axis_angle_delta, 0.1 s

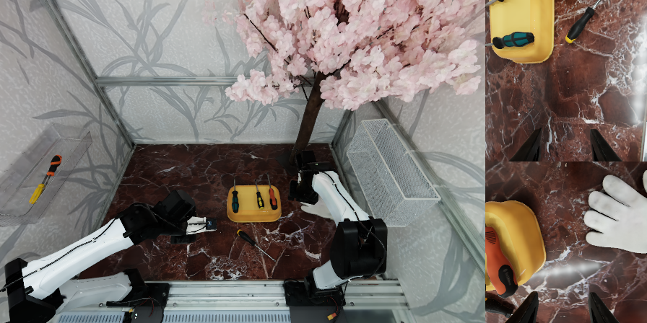R 307 -279 136, 19 2 -98, -20 -98 -6, 49. L 172 101 179, 30 -35 -89, -95 -3 -31, 47. Camera -125 -60 888, 64 0 -77, 0 -100 0

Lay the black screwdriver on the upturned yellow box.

right position: 1.0 -2.5 -0.1; rotation: 0.05 -0.84 -0.53 8.7; gripper: 5.0
left position: 0.6 -4.5 -1.4; rotation: 0.26 0.20 -0.94 11.6; gripper: 4.9
